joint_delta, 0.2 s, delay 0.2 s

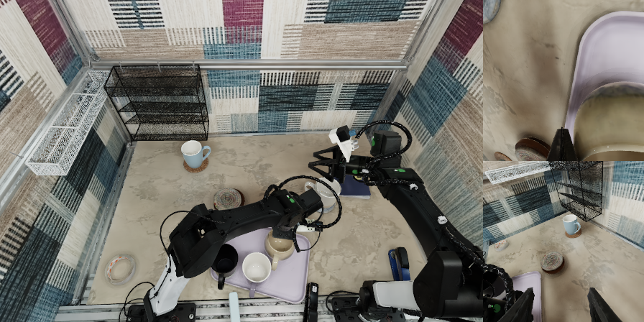R joints -2 77 63 -19 -62 -18, 350 -167 293, 42 87 -26, 86 -48 -19, 54. L joints -63 120 99 -57 -15 39, 245 -75 82, 31 -5 -95, -94 16 -31, 0. Camera -120 60 883, 63 -1 -78, -3 -100 -1

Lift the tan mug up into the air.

R500500500500500500501 L501500502501501497534
